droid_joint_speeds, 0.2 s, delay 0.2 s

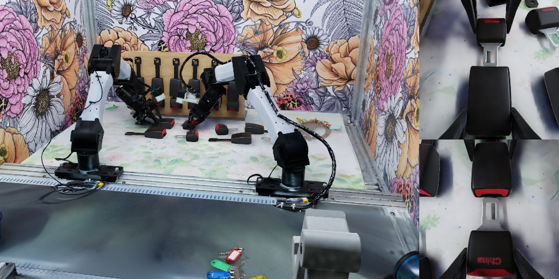R joints 34 150 130 -47 -29 -48, 445 78 27, 2 58 -82, 100 -5 -1, 50. L joints 6 143 110 -65 50 102, 454 219 23, -2 -77 -64, -100 4 -2, 47. Camera -1079 -254 595, 91 16 -38, 17 -99 0

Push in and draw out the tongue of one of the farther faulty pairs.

[-0.01, 0.02, 0.05, -0.03, 0.00, -0.01, 0.90, 0.01, 0.01, 0.02, -0.03, 0.00, 0.02, 0.97]
